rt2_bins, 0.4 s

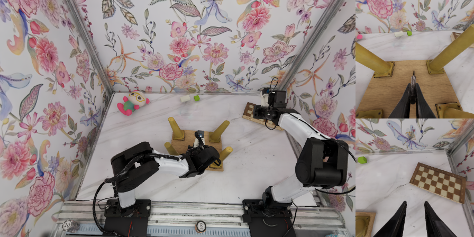R 434 -339 159, 69 -6 -72, -9 -100 0, 36. L 279 -21 101, 89 -14 -44, -15 -99 2, 10. Camera -148 75 858, 61 1 -79, 0 -100 -1

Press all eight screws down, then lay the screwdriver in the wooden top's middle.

0 128 128 128 128 128 128 160 119 130 109 132 128 126 236
